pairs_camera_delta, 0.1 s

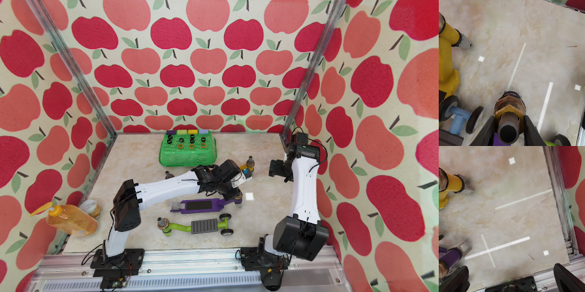R 270 131 765, 4 46 89, 96 23 -16, 88. L 76 199 794, 53 39 75, 39 68 -62, 30. Camera 879, 2 -66 -75

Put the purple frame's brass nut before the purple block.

R: rotation rx=+0.1 ry=+0.0 rz=+0.0 grip=+1 | L: position x=+1 y=-5 z=-6 rotation rx=+0.0 ry=+0.8 rz=-0.4 grip=-11
